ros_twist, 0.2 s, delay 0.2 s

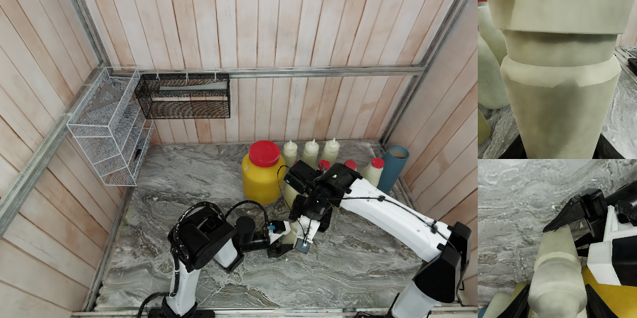R 235 -55 198, 10 11 -99, 34 93 14, 55. L 241 -39 88, 19 -97 -13, -98 -18 -8, 57. Camera -139 101 911, 66 4 -75, 3 -100 -3

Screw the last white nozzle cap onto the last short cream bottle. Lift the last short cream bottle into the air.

right_twist: {linear: {x: -0.001, y: 0.001, z: -0.001}, angular: {x: 0.22, y: 0.19, z: -1.88}}
right_gripper: {position: 0.014}
left_twist: {linear: {x: -0.003, y: -0.005, z: 0.006}, angular: {x: -0.02, y: 0.00, z: 0.00}}
left_gripper: {position: 0.016}
